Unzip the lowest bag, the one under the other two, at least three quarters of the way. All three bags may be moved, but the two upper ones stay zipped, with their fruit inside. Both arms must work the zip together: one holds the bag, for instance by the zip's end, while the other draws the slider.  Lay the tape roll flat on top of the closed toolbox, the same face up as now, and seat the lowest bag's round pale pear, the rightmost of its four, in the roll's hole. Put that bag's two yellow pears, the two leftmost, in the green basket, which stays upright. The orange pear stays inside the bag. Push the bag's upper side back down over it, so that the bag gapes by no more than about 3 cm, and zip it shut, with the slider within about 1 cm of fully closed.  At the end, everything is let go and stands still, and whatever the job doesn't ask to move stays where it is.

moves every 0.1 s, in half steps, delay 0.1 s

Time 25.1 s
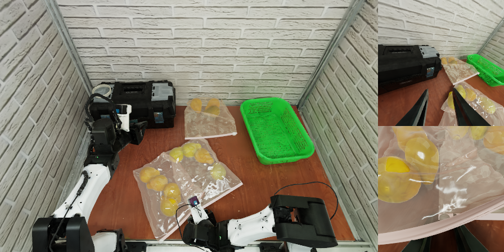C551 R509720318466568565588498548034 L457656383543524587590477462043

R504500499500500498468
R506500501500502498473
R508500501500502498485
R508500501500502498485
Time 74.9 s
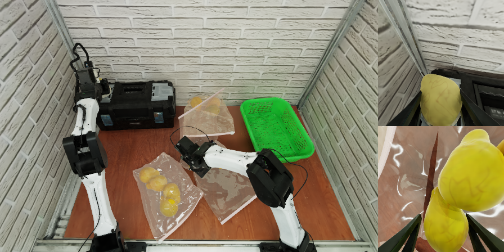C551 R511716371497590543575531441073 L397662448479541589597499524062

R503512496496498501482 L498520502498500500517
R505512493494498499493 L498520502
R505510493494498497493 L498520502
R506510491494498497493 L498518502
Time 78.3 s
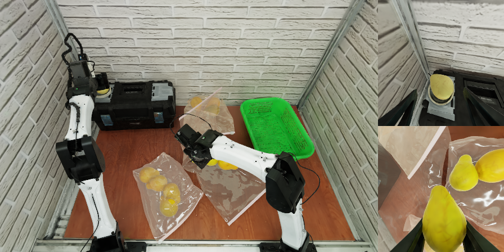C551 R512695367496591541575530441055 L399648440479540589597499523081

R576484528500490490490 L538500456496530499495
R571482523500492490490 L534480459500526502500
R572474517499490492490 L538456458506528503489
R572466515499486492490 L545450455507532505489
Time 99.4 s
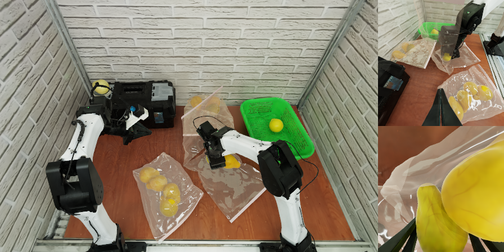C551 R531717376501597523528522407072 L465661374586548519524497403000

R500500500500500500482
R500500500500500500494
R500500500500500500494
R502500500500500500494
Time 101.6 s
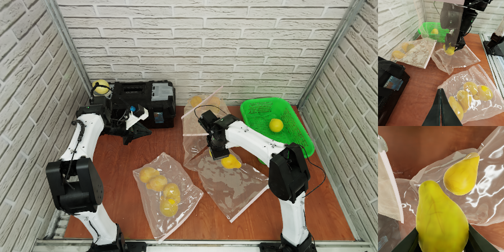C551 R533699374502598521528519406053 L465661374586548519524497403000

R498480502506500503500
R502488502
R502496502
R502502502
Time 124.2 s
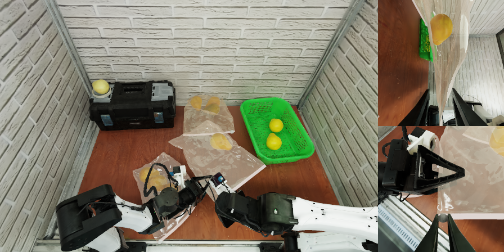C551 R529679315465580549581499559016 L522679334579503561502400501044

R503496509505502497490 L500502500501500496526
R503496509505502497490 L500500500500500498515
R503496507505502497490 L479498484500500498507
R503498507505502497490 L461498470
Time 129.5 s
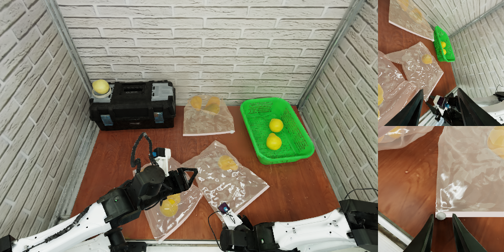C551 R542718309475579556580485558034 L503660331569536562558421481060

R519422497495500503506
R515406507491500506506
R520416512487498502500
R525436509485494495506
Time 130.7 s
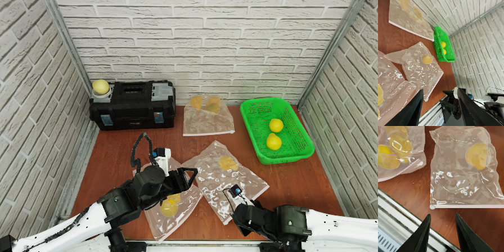C551 R547695313472582549581493558045 L503660331569536562558421481060

R497470495493492505500
R495474495493492505500
R493480493495492505500
R493484493495494505500
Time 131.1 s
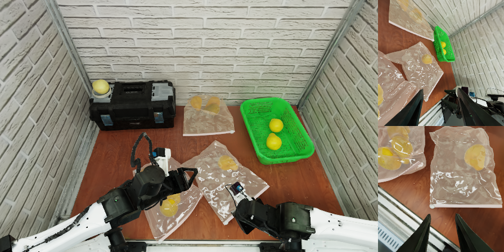C551 R548693314471583548581495558045 L503660331569536562558421481060

R493486493495494505500
R493486493495494505500
R493484493497494506500
R493486495497496504500
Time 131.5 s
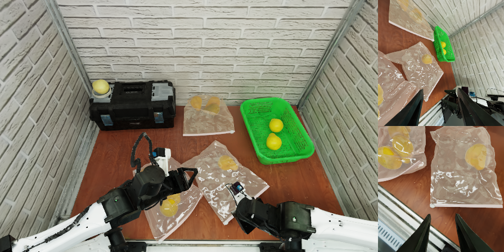C551 R547693313470583546580496559045 L503660331569536562558421481060

R494490497
R496496497
hold
hold
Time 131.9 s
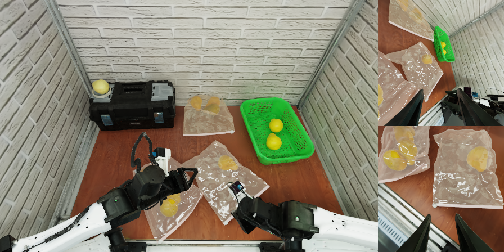C551 R547691313468583545580498561045 L503660331569536562558421481060

hold
hold
hold
hold
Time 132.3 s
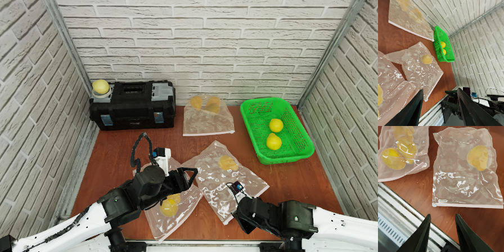C551 R547691313469584545580497561045 L503660331569536562558421481060

hold
hold
hold
hold
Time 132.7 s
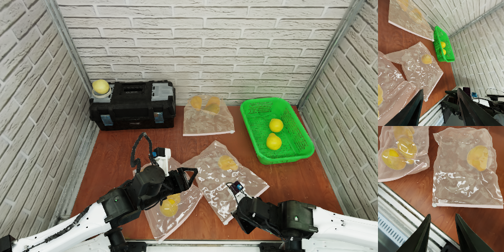C551 R547691313469584545580497561045 L503660331569536562558421481060

hold
hold
hold
hold
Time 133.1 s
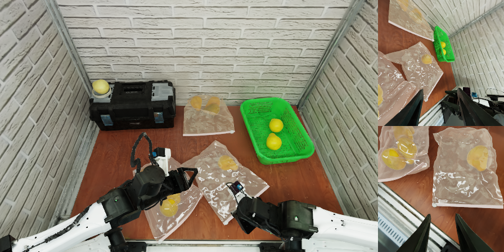C551 R547691313469584545580497561045 L503660331569536562558421481060

hold
hold
hold
hold
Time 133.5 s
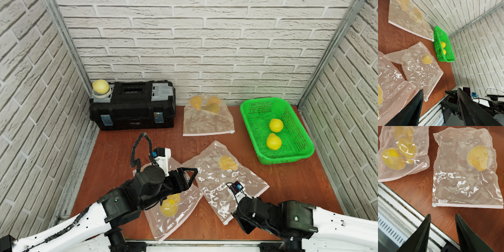C551 R547691313469584545580497561045 L503660331569536562558421481060

done
